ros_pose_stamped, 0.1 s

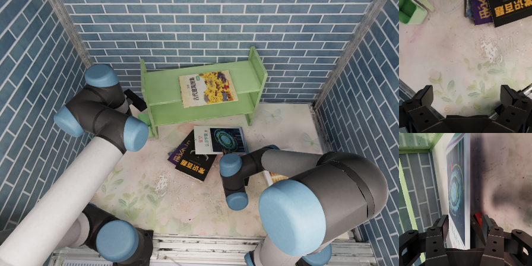R 385 -57 66, 88 10 -47, -48 7 -88, 43. L 328 302 304, -3 0 -100, -68 -74 2, 85. Camera -113 29 1000, 55 3 -83, 2 -100 -2
right_pose: {position: {x: 0.3854, y: -0.0572, z: 0.0660}, orientation: {x: -0.601, y: 0.610, z: -0.319, w: 0.405}}
right_gripper: {position: 0.0428}
left_pose: {position: {x: 0.3277, y: 0.3019, z: 0.3044}, orientation: {x: 0.931, y: -0.364, z: -0.012, w: 0.004}}
left_gripper: {position: 0.0849}

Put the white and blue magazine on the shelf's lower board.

right_pose: {position: {x: 0.3994, y: -0.0547, z: 0.0628}, orientation: {x: -0.603, y: 0.609, z: -0.320, w: 0.405}}
right_gripper: {position: 0.0429}
left_pose: {position: {x: 0.3276, y: 0.3019, z: 0.3044}, orientation: {x: 0.931, y: -0.364, z: -0.012, w: 0.004}}
